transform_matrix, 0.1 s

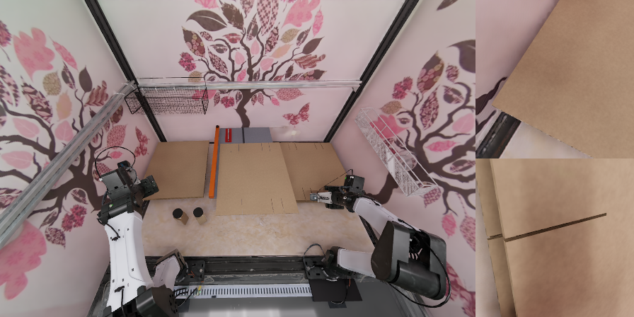R 298 -387 65, 54 -1 -84, 84 -3 54, 58. L 268 455 247, 67 35 -66, 46 -89 0, 75. Camera -58 63 800, 64 0 -77, -2 -100 -1
right matrix: 0.028 0.842 0.539 0.298 1.000 -0.029 -0.008 -0.387 0.009 0.539 -0.843 0.065; gripper: 0.058
left matrix: 0.585 0.464 0.666 0.268 0.304 -0.886 0.350 0.455 0.752 -0.002 -0.659 0.247; gripper: 0.075

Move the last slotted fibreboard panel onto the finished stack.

right matrix: 0.043 0.885 0.464 0.262 0.997 -0.070 0.040 -0.376 0.068 0.461 -0.885 0.060
left matrix: 0.585 0.464 0.666 0.269 0.304 -0.886 0.350 0.455 0.752 -0.002 -0.659 0.247
